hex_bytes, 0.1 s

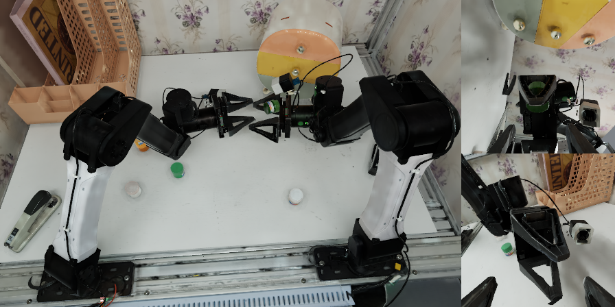R 61 598 485, -99 11 12, 14 23 96, 87. L 43 600 504, 97 -2 22, -7 -97 23, 51. Camera 718, -1 85 53, 100 1 0

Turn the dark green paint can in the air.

80080080080080080000B7FF7F583E8008008006E5
